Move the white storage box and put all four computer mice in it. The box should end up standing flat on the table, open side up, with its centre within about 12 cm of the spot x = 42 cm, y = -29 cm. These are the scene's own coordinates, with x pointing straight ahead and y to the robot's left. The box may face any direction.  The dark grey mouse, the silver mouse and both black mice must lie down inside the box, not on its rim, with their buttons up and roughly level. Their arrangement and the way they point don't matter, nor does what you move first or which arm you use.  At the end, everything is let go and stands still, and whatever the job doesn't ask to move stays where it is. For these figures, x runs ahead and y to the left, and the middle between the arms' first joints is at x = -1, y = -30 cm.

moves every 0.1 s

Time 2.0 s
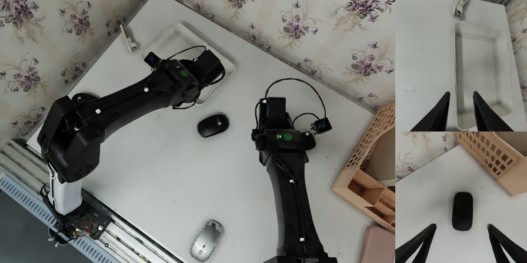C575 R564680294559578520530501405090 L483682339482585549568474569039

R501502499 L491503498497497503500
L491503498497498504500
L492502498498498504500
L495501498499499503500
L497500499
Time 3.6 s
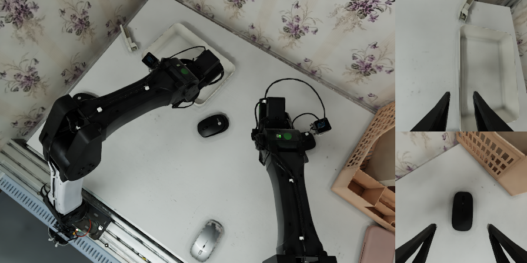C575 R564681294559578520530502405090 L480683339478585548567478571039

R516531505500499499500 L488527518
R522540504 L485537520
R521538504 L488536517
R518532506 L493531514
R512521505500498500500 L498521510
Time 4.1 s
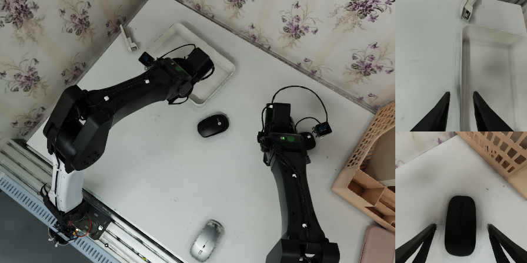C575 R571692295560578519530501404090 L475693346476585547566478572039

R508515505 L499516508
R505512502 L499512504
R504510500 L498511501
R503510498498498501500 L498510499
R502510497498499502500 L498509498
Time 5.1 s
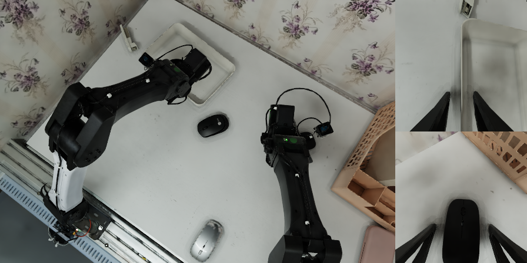C575 R573695296559578521531502405090 L474697347477585547567479571039

R499503499
hold
hold
hold
hold
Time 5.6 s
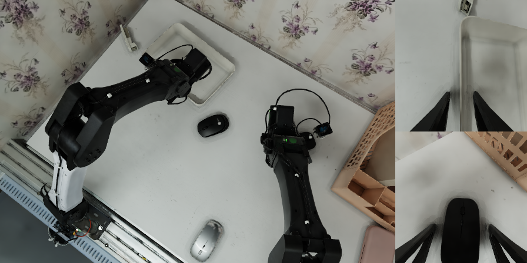C575 R573696296559578521532501405090 L475697347477585547567479571039

R499499500500500500460
R499499500500500500460
R499499500500500500476
R499499500500500499491
R499483500500500499491
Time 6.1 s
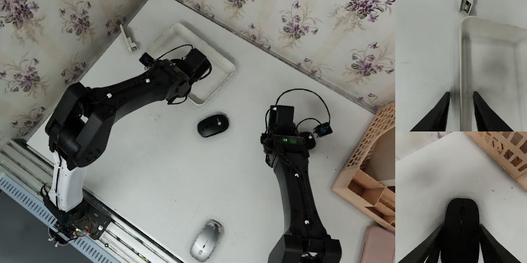C575 R572696296559578521532501405057 L475697347477585547567479571039

R499468500500500500491
R500440498500499500490
R499415497501498499490
R494422469502488499490
R490434441502479499490
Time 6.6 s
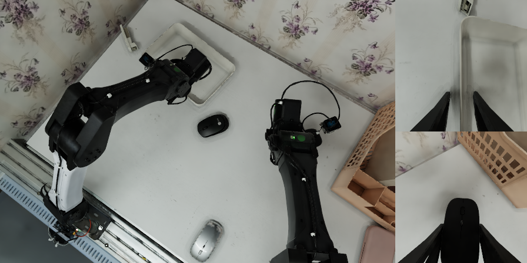C575 R571684290557580519537496407057 L475697347477585547567479571039

R487452420503472499490
R488460434510468500490
R489472444514466500490
R488481446513464500490
R487482453512466499490
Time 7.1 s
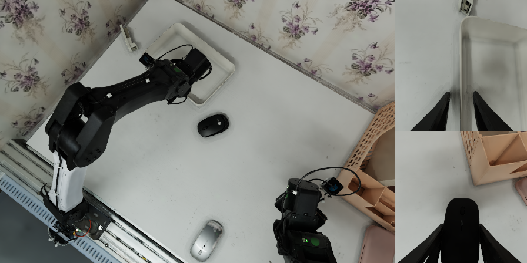C575 R564680250543583534568495427057 L475697347477585547567479571039

R487479461512468499490
R489478478512474499490
R491481487510479499490
R493484500509486499490
R495486506507491499490
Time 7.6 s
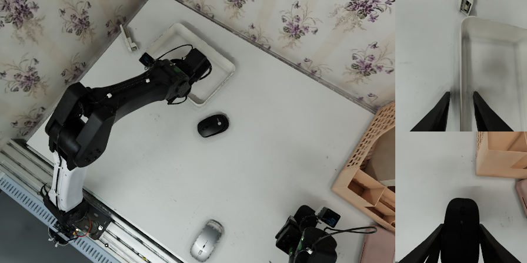C575 R561679237532582548584499446057 L475697347477585547567479571039

R497485509507494499490
R499484509508497499490
R500484509508498499490
R501484509508499499490
R501486507507499500490
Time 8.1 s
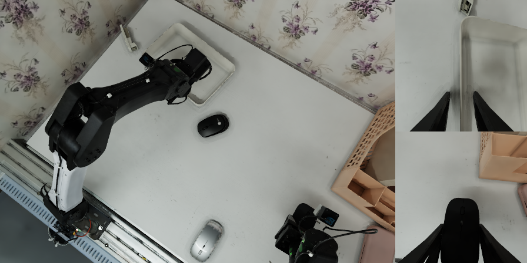C575 R560677238531580552586500449057 L475697347477585547567479571039

R501490505505500500490
R501495503
R500498501
hold
hold
hold
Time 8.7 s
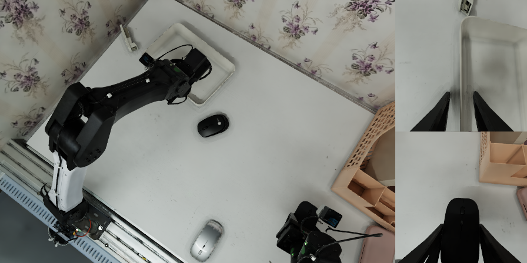C575 R560675239531578554586502449057 L475697347477585547567479571039

L500499500500500500461
L500499500500500500461
L500499500500500500484
hold
hold
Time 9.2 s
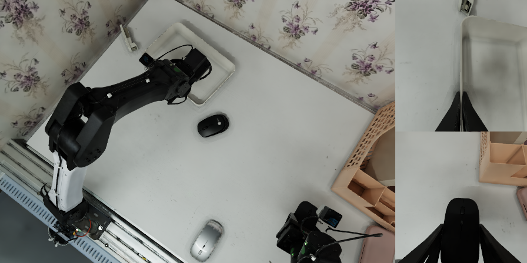C575 R560675239531578554586502449057 L475697347477586546567479571002

L501498501
L501487501
L501477501
L505456497501503499499
L511436494502507498499
L527438480503519497499
L541450467503530497499
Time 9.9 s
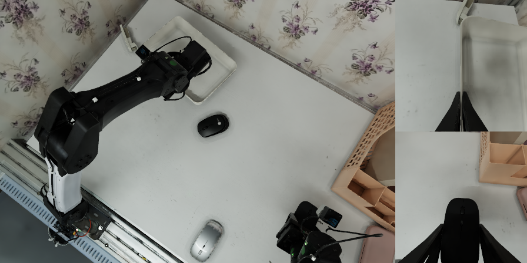C575 R560675239531578554586502449057 L475684343479585548572480566002

L552473452502540498499
L557493446500544499499
L557500450500544499499
L559496455501544496499
L561489457503544494499
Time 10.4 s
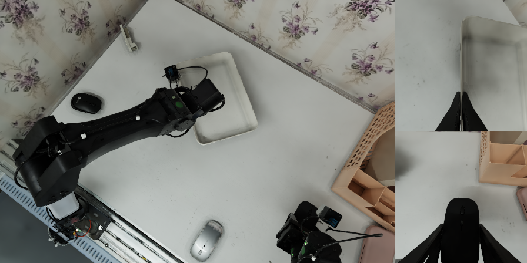C575 R560675239531578554586502449057 L491684319502588548597486522002

L563486456503545492499
L564485454503545492499
L564487452502545492499
L563489450502545493499
L562490449502545493499
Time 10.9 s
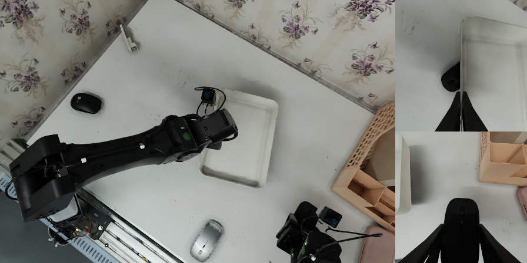C575 R560675239531578554586502449057 L508684299527588539594485469002

L553504458501537492499
L543518468501530492499
L530530482500519493499
L522537490500512495499
L520528495500507494498
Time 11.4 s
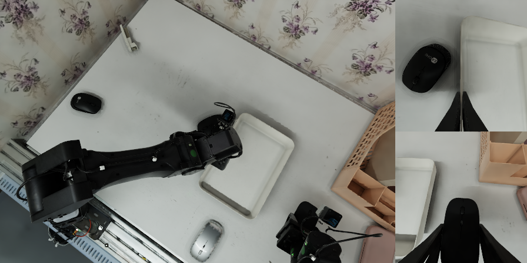C575 R560675239531578554586502449057 L515694288537588529582484445002

L521516497501505493498
L519506497501504493498
L516504496500504494499
L514503496499503495499
L513502497499503495499
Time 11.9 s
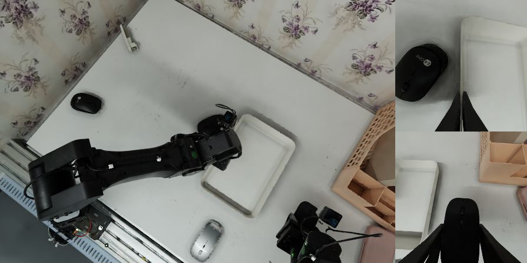C575 R560675239531578554586502449057 L517696289540587530581482444002

L513502496499503496499
L514502495499503496499
L512501496499503496499
L509500498500502497499
L506499498
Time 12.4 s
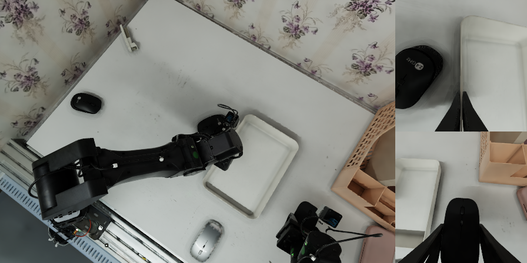C575 R560675239531578554586502449057 L519697289543586529580480443002

L504499498
L502499498
hold
hold
L500499502
hold
L500499501
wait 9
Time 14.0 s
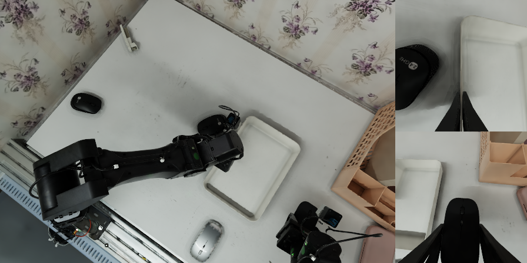C575 R560675239531578554586502449057 L520697288544586528579479442002

L500499501500500500540
L500499501500500500540
R496501514 L499499501500500500540
R492503527 L496503499499500502540
R486506549 L489492495499500502534
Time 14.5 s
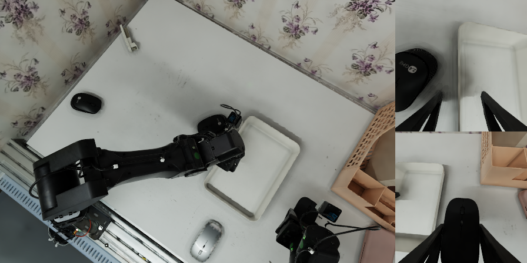C575 R560674241531578554586502449057 L521696288545585528578478442067

R480511564 L483481490499500502515
R478510574 L472460483
R479509576502503500490 L463441477
R483507567503504500490 L446444484501490502500
R485508558502504499490 L431459494501480504500
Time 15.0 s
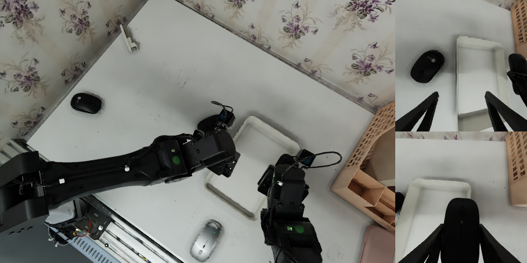C575 R551677273530578555587502450057 L513676284548582531579475444081

R490510539500503499490 L415490511500466509500
R493512526498503499490 L409511523500456512500
R497514509497502499490 L406519532500450512500
R499514501496502499490 L404519537501446511500
R499515496496501499490 L404513537502445510500
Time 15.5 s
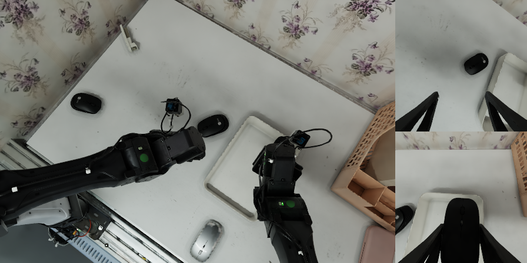C575 R549677282531577556585503448057 L485677295519585549598483491081

R499515497496500499490 L405509535503446510500
R498515497496500499490 L404509532502446510500
R498514497496500499490 L403510529501447511500
R499513497496500499490 L403512526498448512500
R499509498 L406513524497449513500
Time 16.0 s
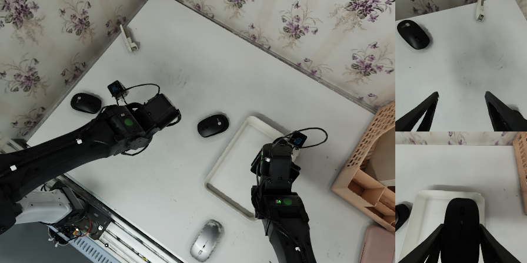C575 R549679282532578554585502448057 L454680314479584549583489555081

R500504498 L410510523496450512500
L413506522496451511500
L422504516495457510500
L430504510493462510500
L448503501493472509500
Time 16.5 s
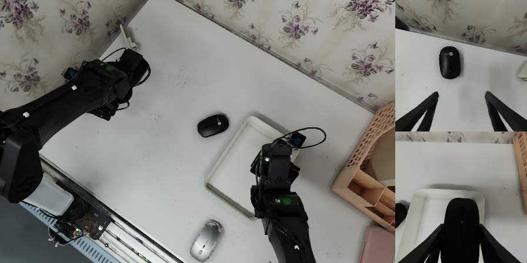C575 R549680282532578553585501448057 L426684330451583525538494592081

L460502495493479508500
L474500488493488507500
L483499486493494506500
L487498486493497506500
L488499486493498506500
